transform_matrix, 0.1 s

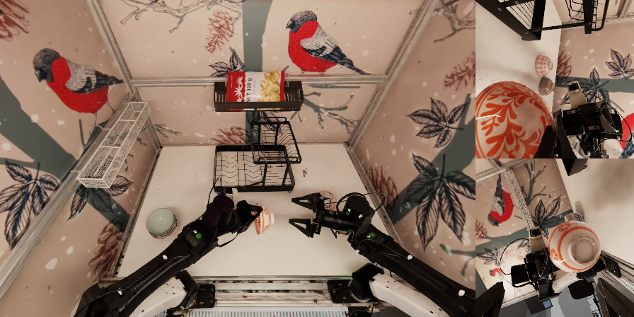R 204 -80 222, 32 94 -12, -35 0 -94, 88. L 213 42 223, 48 -80 -38, 12 -36 92, 5. Camera -107 112 855, 66 -1 -75, -3 -100 -2
right matrix: 0.880 -0.349 0.324 0.204 -0.346 -0.001 0.938 -0.080 -0.327 -0.937 -0.122 0.222; gripper: 0.088
left matrix: 0.871 0.123 0.475 0.213 0.485 -0.363 -0.796 0.042 0.075 0.924 -0.375 0.223; gripper: 0.005

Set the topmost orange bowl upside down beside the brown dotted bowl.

left matrix: 0.862 0.025 0.507 0.218 0.495 -0.259 -0.829 0.034 0.111 0.966 -0.236 0.265; gripper: 0.000
